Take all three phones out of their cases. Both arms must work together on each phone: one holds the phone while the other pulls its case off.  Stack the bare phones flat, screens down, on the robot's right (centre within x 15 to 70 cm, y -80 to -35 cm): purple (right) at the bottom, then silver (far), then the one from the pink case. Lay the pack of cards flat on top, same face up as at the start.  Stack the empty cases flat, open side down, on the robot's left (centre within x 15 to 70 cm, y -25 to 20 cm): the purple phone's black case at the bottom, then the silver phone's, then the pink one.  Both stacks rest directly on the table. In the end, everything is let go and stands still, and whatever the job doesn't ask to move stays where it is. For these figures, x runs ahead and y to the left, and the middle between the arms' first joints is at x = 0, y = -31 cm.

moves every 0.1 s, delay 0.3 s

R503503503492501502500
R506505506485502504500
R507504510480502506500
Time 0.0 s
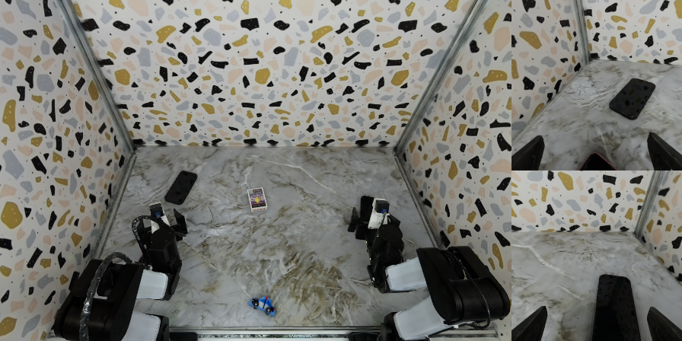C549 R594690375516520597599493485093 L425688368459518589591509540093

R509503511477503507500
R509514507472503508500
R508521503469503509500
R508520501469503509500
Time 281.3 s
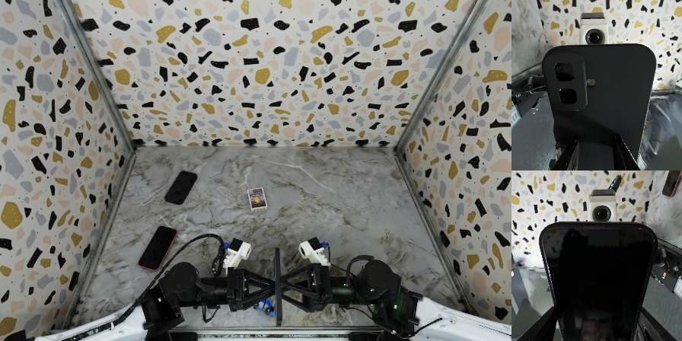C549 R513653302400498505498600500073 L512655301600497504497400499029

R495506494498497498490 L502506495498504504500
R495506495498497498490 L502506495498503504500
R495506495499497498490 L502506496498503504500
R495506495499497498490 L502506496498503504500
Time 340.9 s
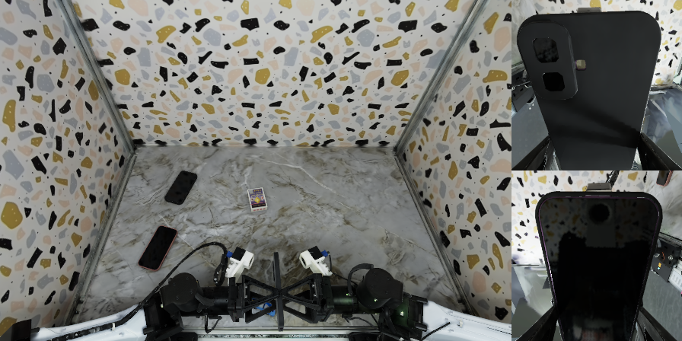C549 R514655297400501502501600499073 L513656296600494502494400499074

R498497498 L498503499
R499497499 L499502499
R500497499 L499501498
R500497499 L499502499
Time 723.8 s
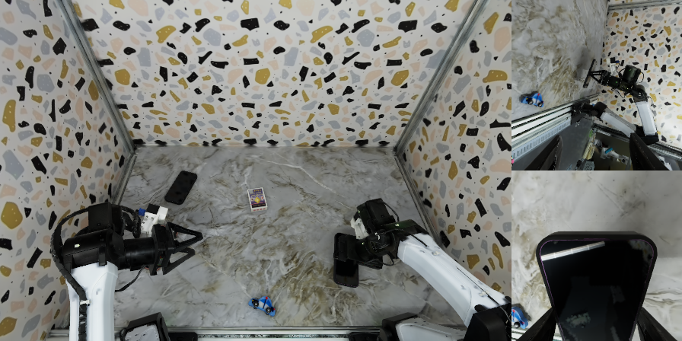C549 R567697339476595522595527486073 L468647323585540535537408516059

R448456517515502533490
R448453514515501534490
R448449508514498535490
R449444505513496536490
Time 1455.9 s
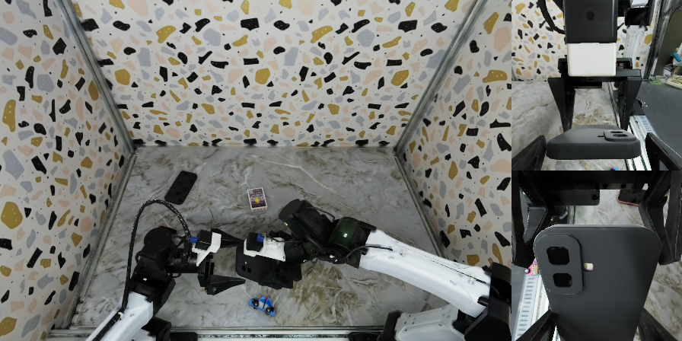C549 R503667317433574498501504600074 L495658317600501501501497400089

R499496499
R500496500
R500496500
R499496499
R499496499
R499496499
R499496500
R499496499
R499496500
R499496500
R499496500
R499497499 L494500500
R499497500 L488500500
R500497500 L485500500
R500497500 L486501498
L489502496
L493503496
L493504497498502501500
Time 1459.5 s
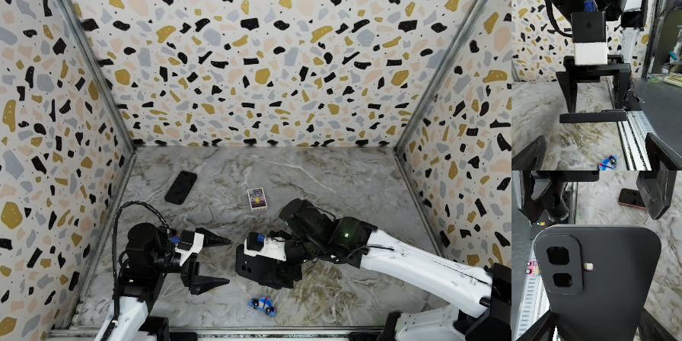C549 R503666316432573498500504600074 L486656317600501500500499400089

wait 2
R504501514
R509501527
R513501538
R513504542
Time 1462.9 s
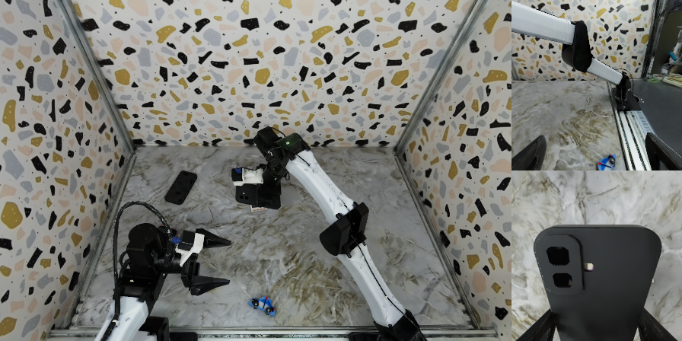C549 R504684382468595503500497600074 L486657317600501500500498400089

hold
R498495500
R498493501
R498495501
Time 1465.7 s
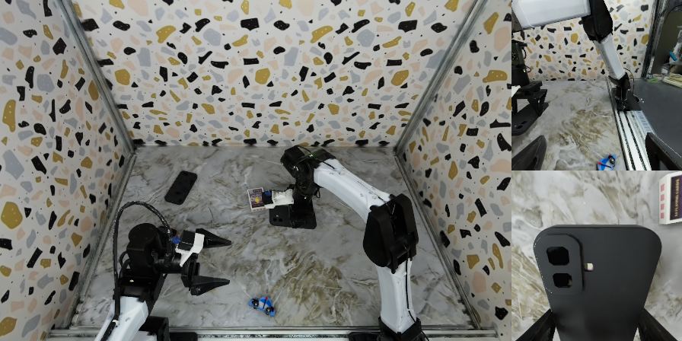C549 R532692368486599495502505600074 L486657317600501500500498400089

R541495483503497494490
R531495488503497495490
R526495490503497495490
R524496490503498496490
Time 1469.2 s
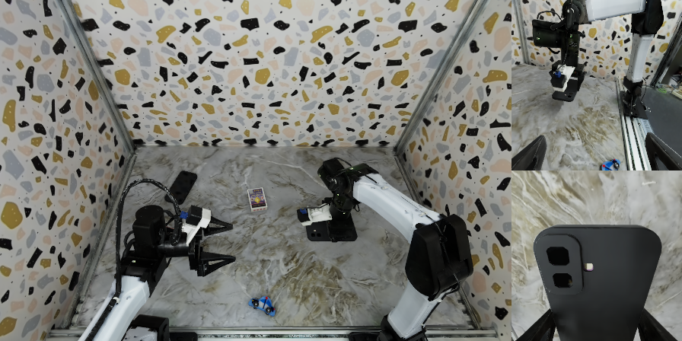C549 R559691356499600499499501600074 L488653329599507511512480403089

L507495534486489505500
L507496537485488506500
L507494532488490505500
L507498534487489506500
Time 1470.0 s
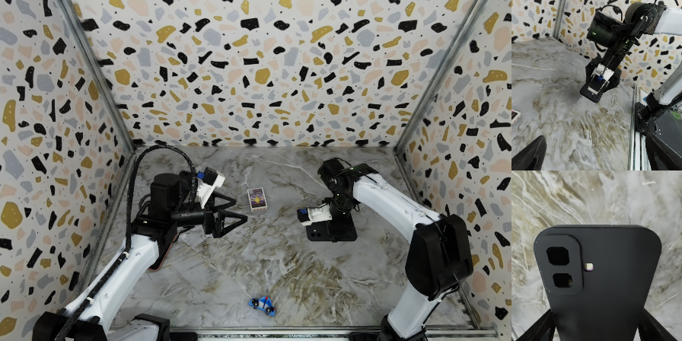C549 R559691356499600499499501600074 L492652351593525526535454418089

L508500531490490506500
L508505532489488507500
L508511533487487508500
L507508528491489507500
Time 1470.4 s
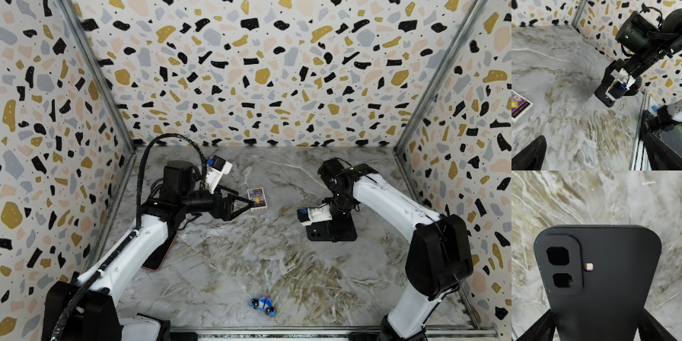C549 R559691356499600499499501600074 L494655362588536532547446430089

L507510531490488508500
L507512533489487509500
L508506529492489507500
L508513529491488509500
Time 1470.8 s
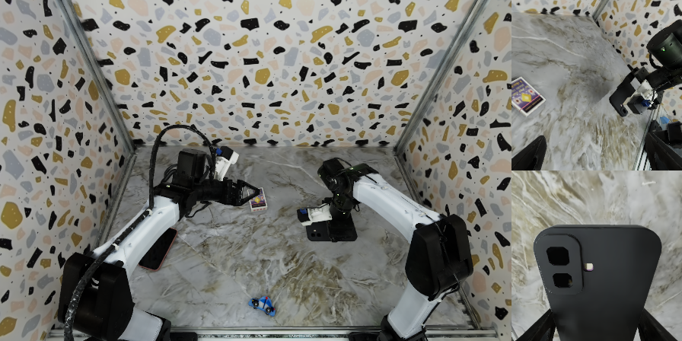C549 R559691356499600499499501600074 L496659371580547536559442444089

L507519528490486511500
L507514524493488509500
L506519526492487510500
L505521528491485512500
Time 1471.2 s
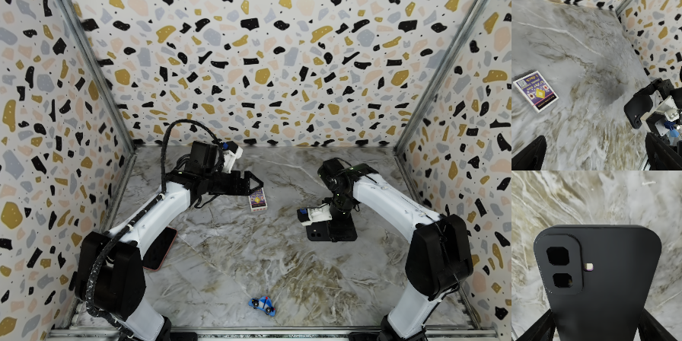C549 R559691356499600499499501600074 L498664380571559538570443458089

L506513525494488509500
L506520523494487511500
L505526522493485513500
L505518520495488511500
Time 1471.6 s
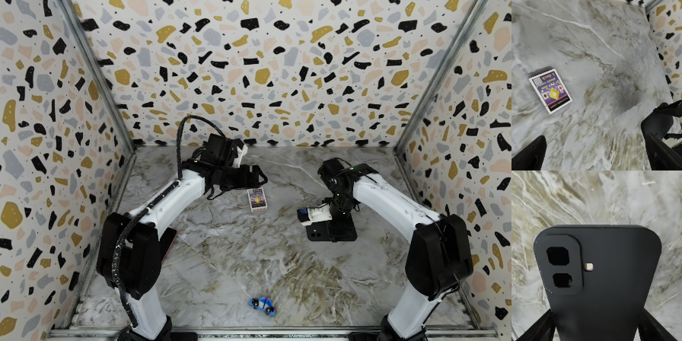C549 R559691356499600499499501600074 L501671388559570540581448472089

L505524520495487513500
L503527520494485515500
L504532523495483518500
L505538521495482520500
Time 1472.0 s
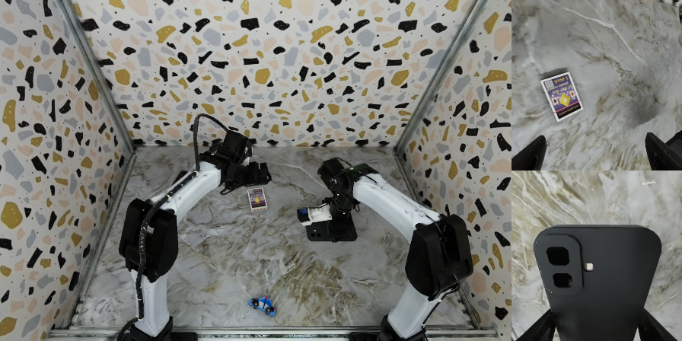C549 R559691356499600499499501600074 L503679394546579540589456485089

L500529511496486516500
L497525509498487515500
L495521507499487515500
L497519510501488515500
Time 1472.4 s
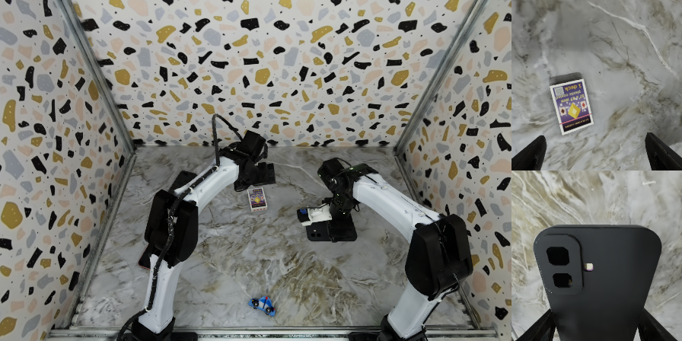C549 R559691356499600498499502600074 L506689401527588540596471500089

L497517507500490512500
L497516502500492511500
L497513502501493510500
L498511504501493509500
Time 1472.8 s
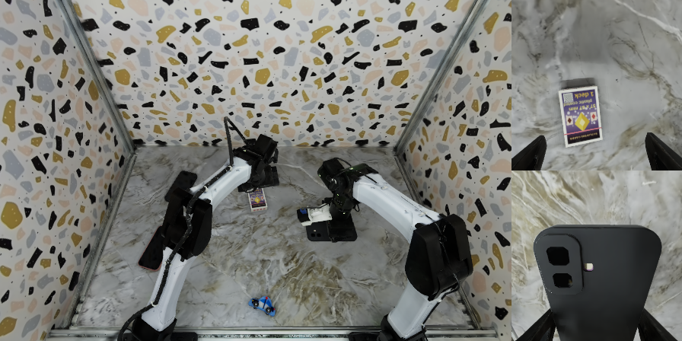C549 R559691356499600498499502600074 L505696404511591540598483510089

L499511504501494508500
L499511503501495508500
L499511501501495508500
L500510501501495508500
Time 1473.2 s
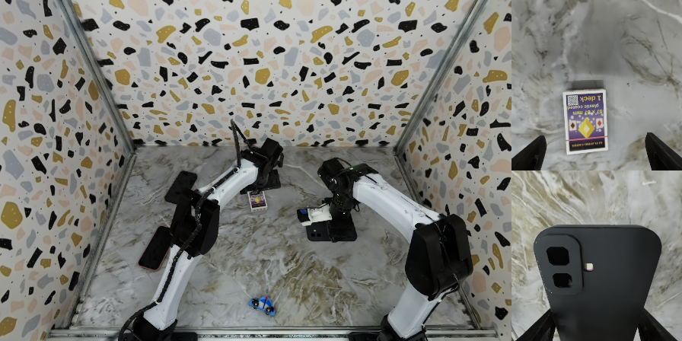C549 R559691356499600498499502600074 L505700405502592540598491516089

L500510501501495508500
L499507500501497506500
L498505499501497505500
L498502499501498504500
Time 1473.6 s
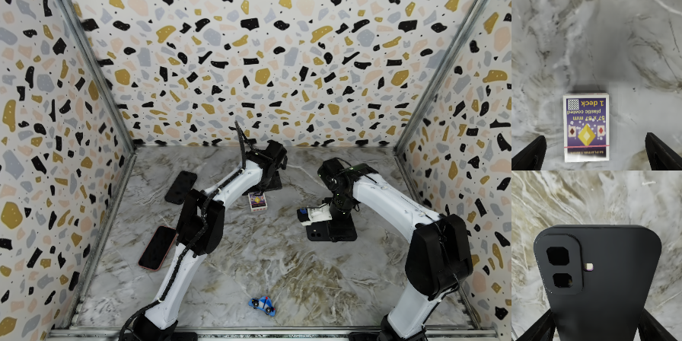C549 R559691356499600499499501600074 L505703406496592540598496519089

L498502499501498504500
L499502499501499503500
L500502500501499503500
L501502500
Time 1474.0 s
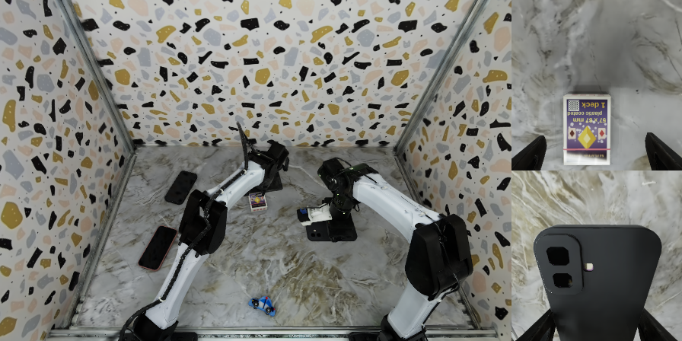C549 R559691356499600499499501600074 L505704406493591540598498521089

L501502500
hold
hold
hold
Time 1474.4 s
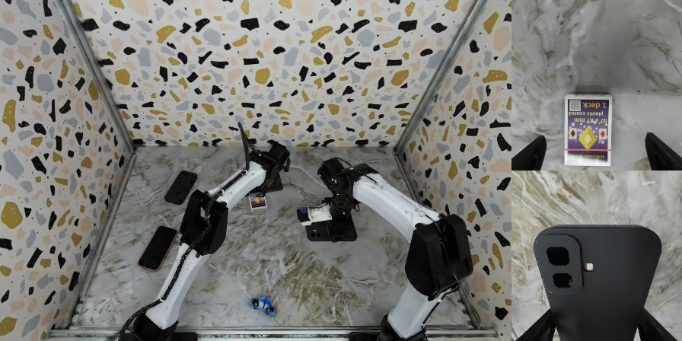C549 R559691356499600499499501600074 L505704406491591541598500521089

hold
hold
hold
hold
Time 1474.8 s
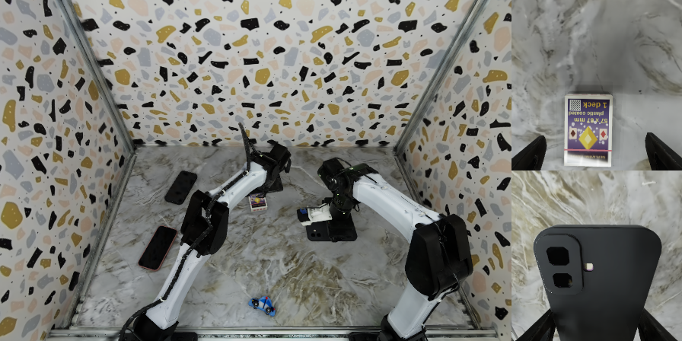C549 R559691356499600499499501600074 L505704406490591541598501522089

L497507495
L495513491500502500500
L493519487
L495508490502503498500
L501488499506503495500
L505480507508503494500
L507481510507502494500
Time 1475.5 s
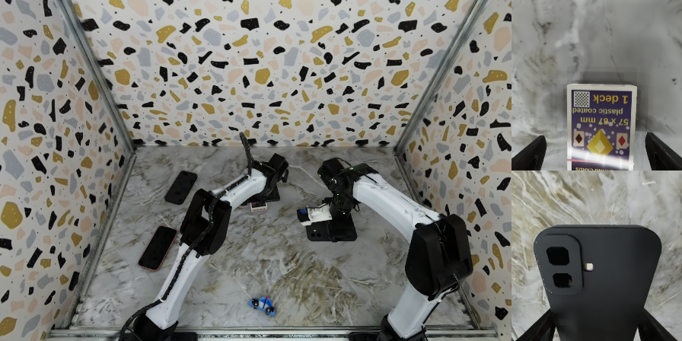C549 R559691356499600499499501600074 L501716400486593535597507521089

L505488508505502496500
L502493506504502497500
L501495506503502497500
L500498505502502498500
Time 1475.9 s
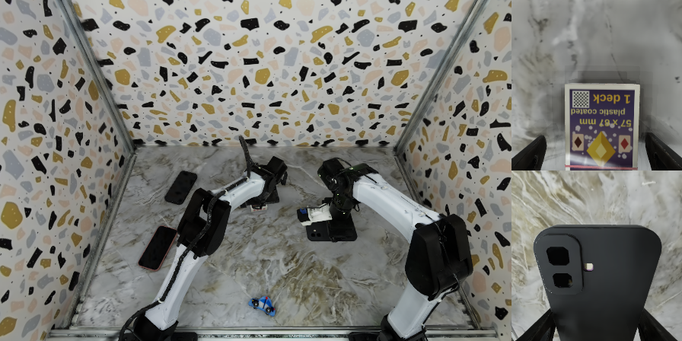C549 R559691356499600499499501600074 L502716401488592538598504521089

L498502504
L498504504
L497504503
L497504502
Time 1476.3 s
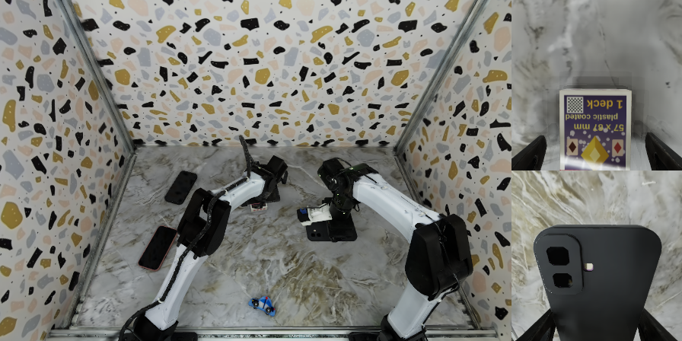C549 R559691356499600499499501600074 L503715403490591540598502520089

L498505501
L498505501
L498505500
L498505500
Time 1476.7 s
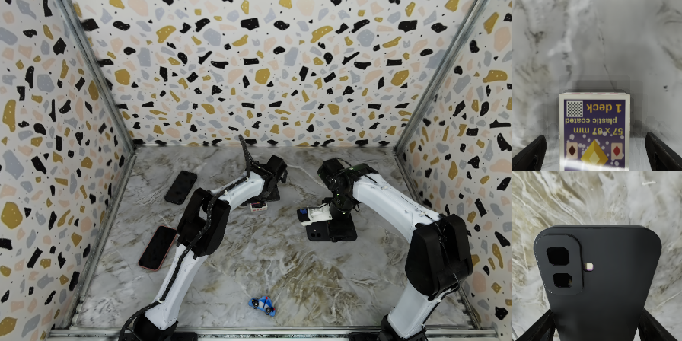C549 R559691356499600499499501600074 L503715403490591541598501520089

L498505500
L499504499
L500502499
L501501498
hold
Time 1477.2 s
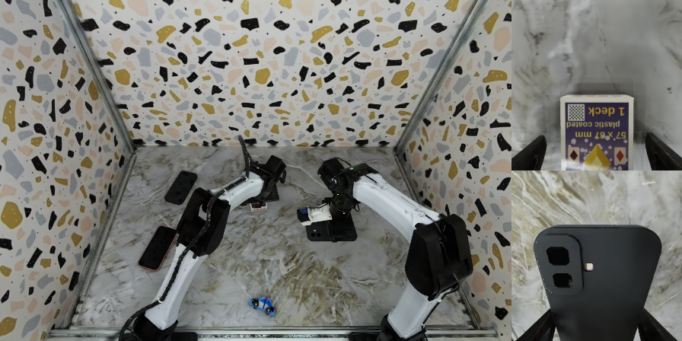C549 R559691356499600499499501600074 L502716404491591541598501519089

hold
hold
hold
L500499500500500500460
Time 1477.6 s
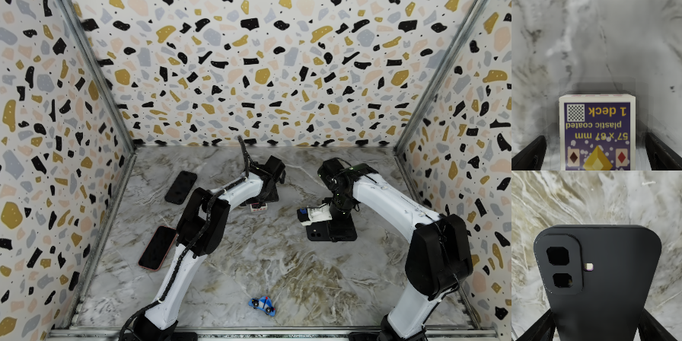C549 R559691356499600499499501600074 L502717404491591541598501519089

L500499500500500500460
L500498500500500500460
L500499500500500500460
L500499500500500500460
L500499500500500500460
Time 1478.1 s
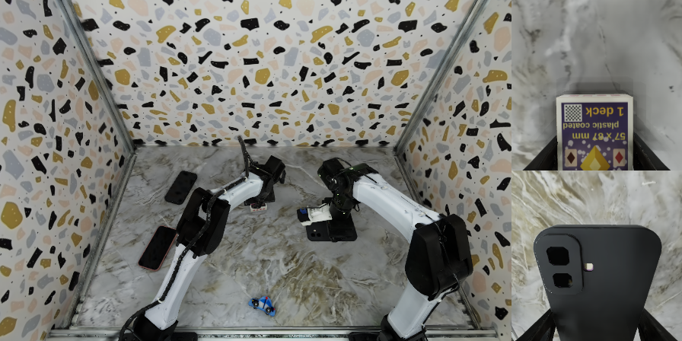C549 R559691356499600499499501600074 L502717404491591541598501519060

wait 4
L500489500
L500479500
L500470493
L502461489502501499490
L504463476503503498490
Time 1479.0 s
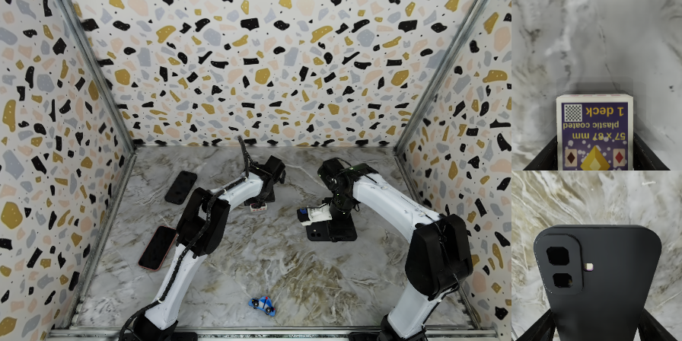C549 R559691356499600499499501600074 L502717403491591540598501519060

L505465466504504497490
L508472464504505497490
L513478467505505496490
L513483468506504496490
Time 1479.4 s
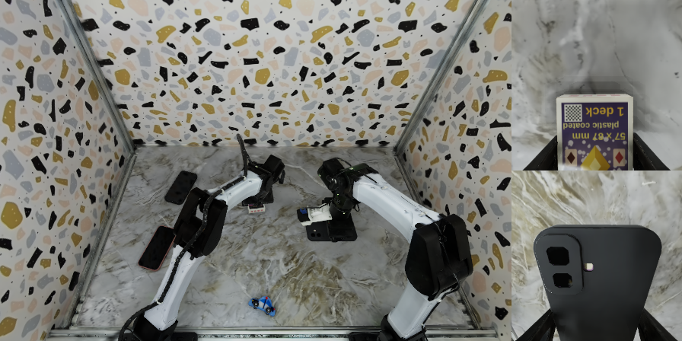C549 R559691356499600499499501600074 L500713398489592537598504518060

L510485470506503496490
L510483469506503495490
L511481470507503495490
L509482473507502495490
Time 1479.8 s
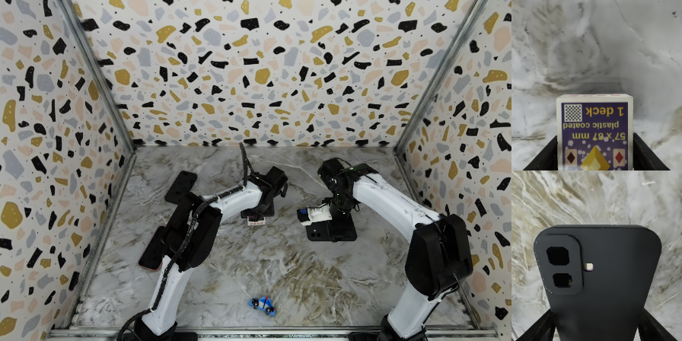C549 R559691356499600499499501600074 L501711383491593536599506511060

L510483470507502495490
L509485468507502496490
L507486471506502496490
L507491475506501496490
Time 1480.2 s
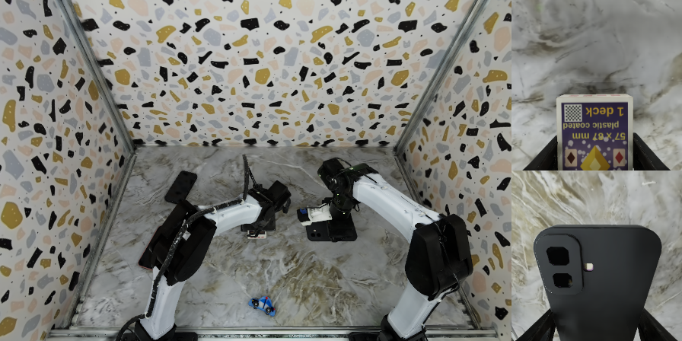C549 R559691356499600499499501600074 L502710371494593536600505505060

L506495481506500496490
L504499484506500497490
L503496492506499497490
L505497500506498497490
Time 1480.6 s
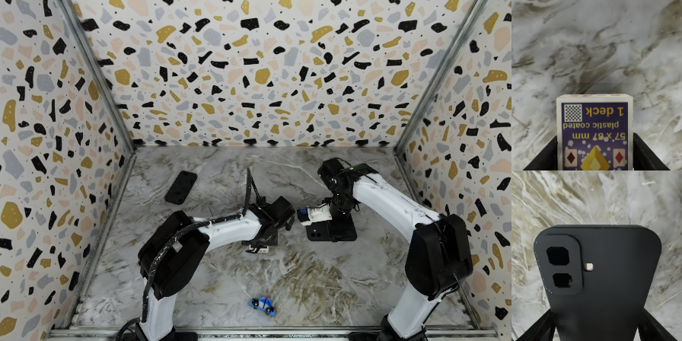C549 R559691356499600499499501600074 L504710359497593537600504500060

L505497505506498496490
L504500506506498497490
L501503505505498498490
L502502505505498498490
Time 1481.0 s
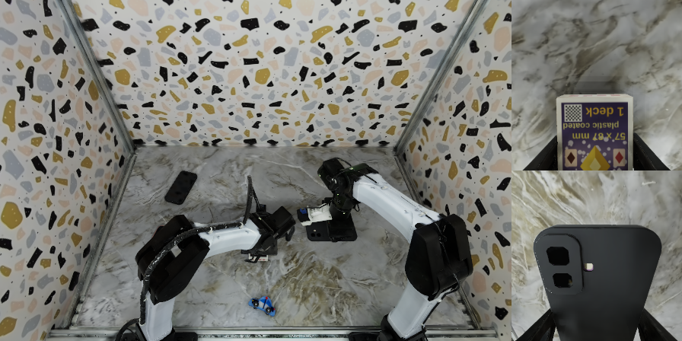C549 R559691356499600499499501600074 L504713355498593537600503498060

L502502505505498498490
L501503505504498499490
L501505504504498499490
L501506504503498500490
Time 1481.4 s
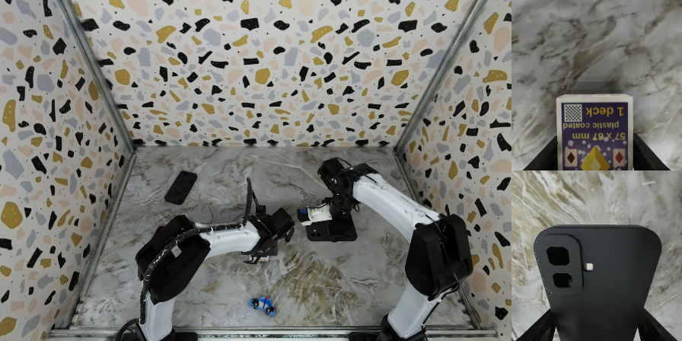C549 R559691356499600499499501600074 L504714355499592539600502499060

L500506503503498500490
L500504503503498500490
L500503503503498500490
L500502503503498501490
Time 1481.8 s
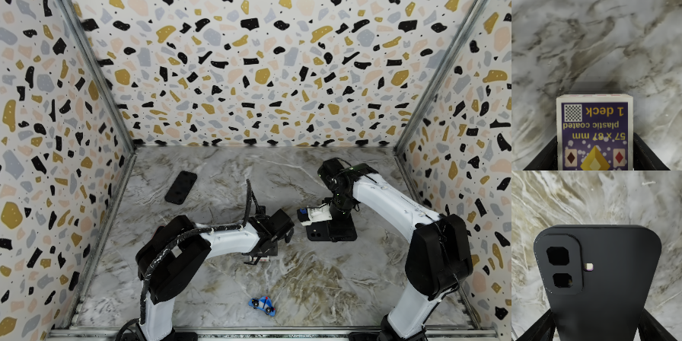C549 R559691356499600499499501600074 L505715355500592539600500499060

L500502503503498501490
L500502503503498501490
L500502502
hold
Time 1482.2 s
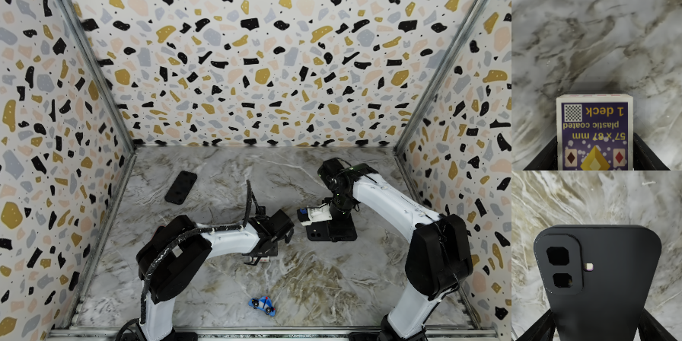C549 R559691356499600499499501600074 L505716355500592540600500499060

hold
hold
hold
hold
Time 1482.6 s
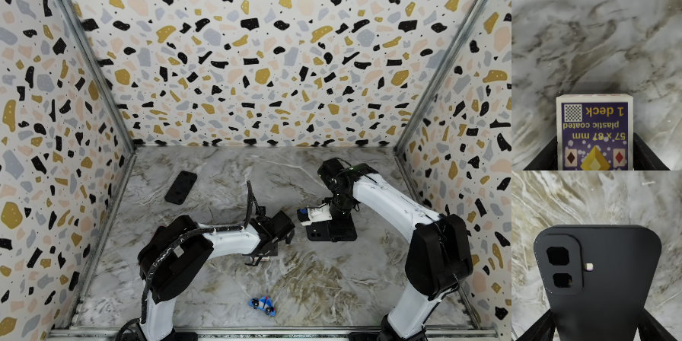C549 R559691356499600499499501600074 L505716356499591542600501501060

hold
L500500500499500500526
L500500500499500500526
L500500500499500500522
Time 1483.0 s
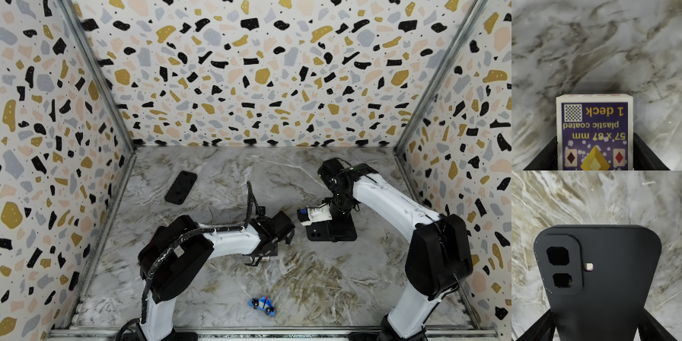C549 R559691356499600499499501600074 L505716356499591542600501501060

hold
hold
hold
hold
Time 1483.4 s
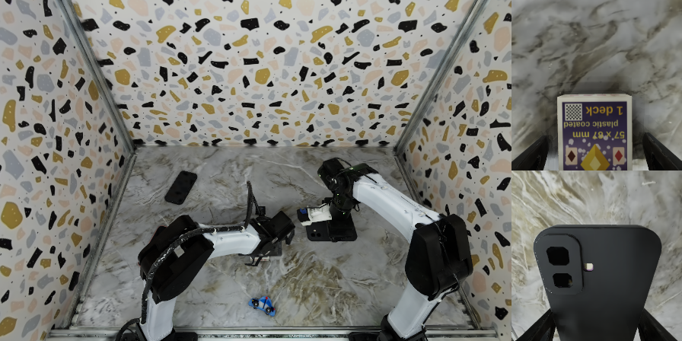C549 R559691356499600499499501600074 L505716356499591542600501501084

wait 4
L502498500
L502498500
hold
hold
hold
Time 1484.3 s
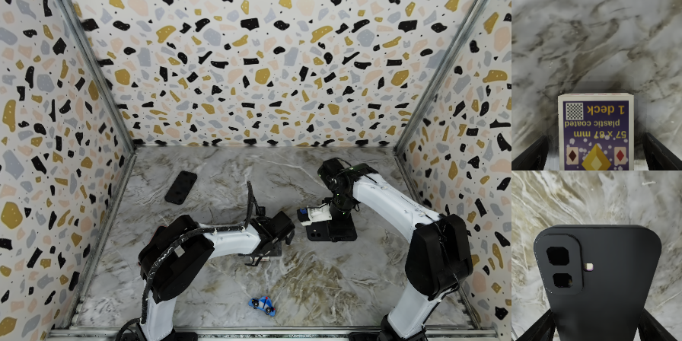C549 R559691356499600499499501600074 L505716356498591542600502501084

L501485500
L500470500
L498457500500501497500
L494448499499501495500
L483455497496503488500
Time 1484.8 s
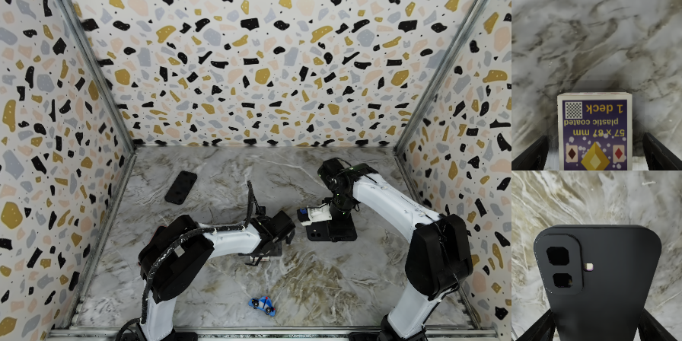C549 R559691356499600499499501600074 L505715356498591541600502501084

L473467498492504483500
L466482496489506480500
L468492492487508479500
L475495490487511477500
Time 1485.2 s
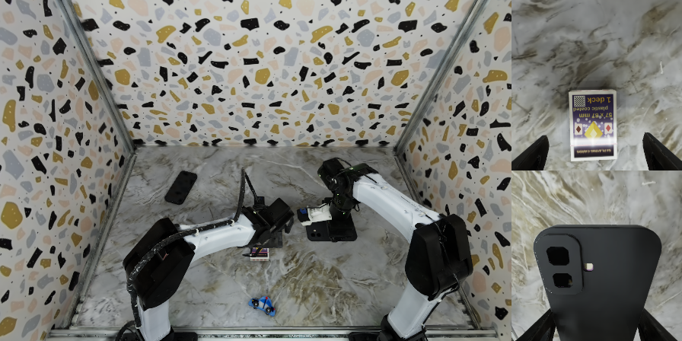C549 R559691356499600499499501600074 L504702357506592540600494501084

L481492491489512474500
L482489491490512473500
L483488491491512472500
L485488489492512473500
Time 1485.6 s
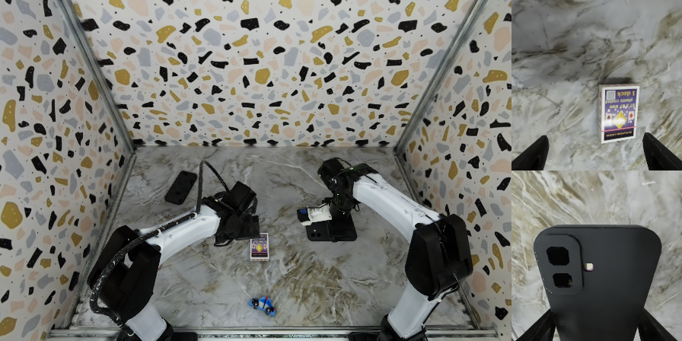C549 R559691356499600499499501600074 L490699357523594526597475503084

L487489486492512476500
L491490484493512479500
L499493485495511484500
L500494487496509486500
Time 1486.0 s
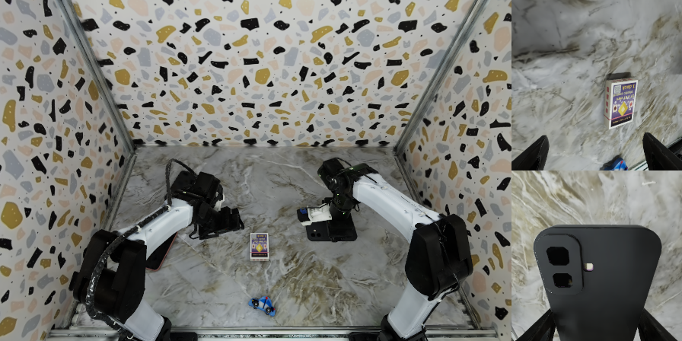C549 R559691356499600499499501600074 L481697359546587516588453504084

L500495490496508487500
L497494493497506488500
L496494495497505488500
L498492496498505489500
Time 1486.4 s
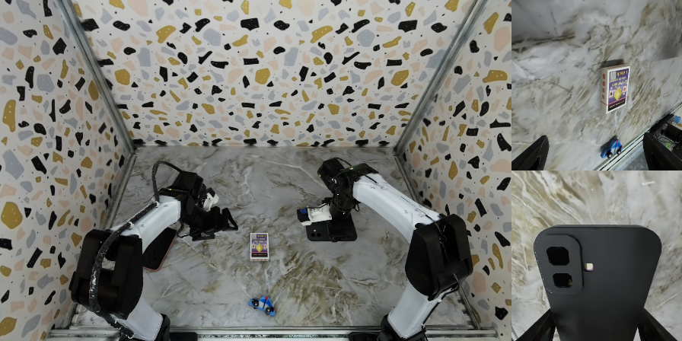C549 R559691356499600499499501600074 L478695356558581508581442502084

L497491497498505488500
L498492497498504489500
L501493496499504491500
L504494495500503493500
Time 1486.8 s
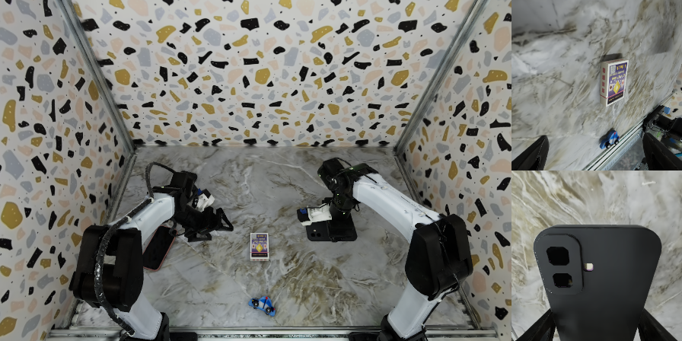C549 R559691356499600499499501600074 L475695356564577503577436502084

L505493496500503494500
L504494497500502495500
L504494498500502495500
L503496499500501496500
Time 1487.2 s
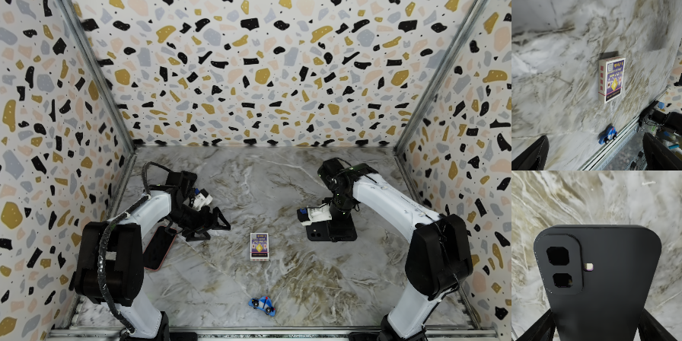C549 R559691356499600499499501600074 L474695356567574501574433502084

L502497500
hold
hold
hold
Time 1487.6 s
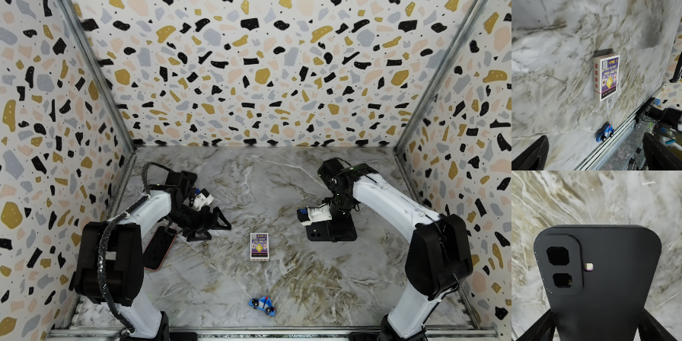C549 R559691356499600499499501600074 L475693355570572500572430501084

hold
hold
R485503499 L490500500500500501460
R470506498 L481500500500500501460
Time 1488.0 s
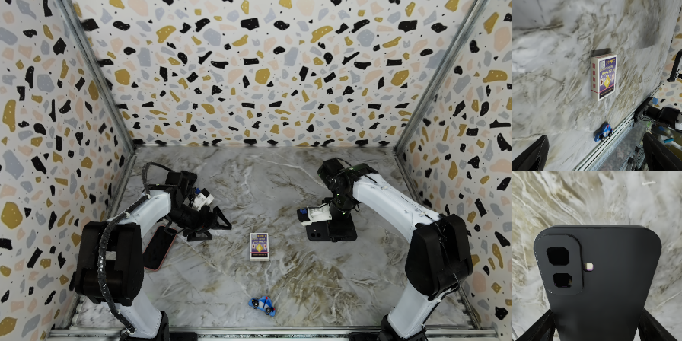C549 R559691356499600499499501600074 L475693355571571500571429501084

R466506498 L478501499500500501469
R459508498 L477501497500501501489
R458507499 L477502495500502501494
R463506501501503500490 L479501495
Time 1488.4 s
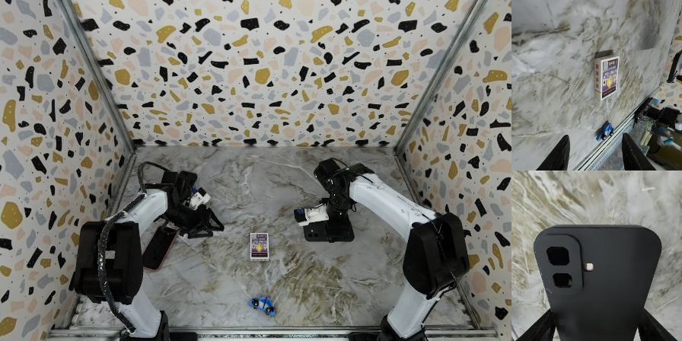C549 R555692356500600498499502600074 L471693356571571501571429502043

R460507500501503500490 L477501495
R459507499501503501490 L476501494499503501500
R463506499 L478502494499503501500
R461507498 L487503493499503501500
